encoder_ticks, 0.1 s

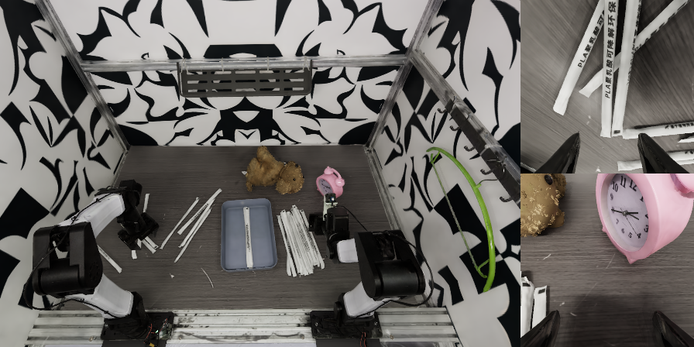R joints 3 89 19 34 4 1, 352 -297 31, 81 -3 -59, -1 -100 3, 84. L joints 8 91 58 -57 -1 -44, 249 337 48, -5 0 -100, 79 -62 -4, 51. Camera -144 -61 894, 63 0 -78, 0 -100 -1
2083,3062,2264,2440,2098,2061,84,2144,3088,2703,1405,2039,1544,51

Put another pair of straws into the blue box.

2083,3062,2264,2440,2098,2061,84,2143,3123,2651,1520,2043,1567,51
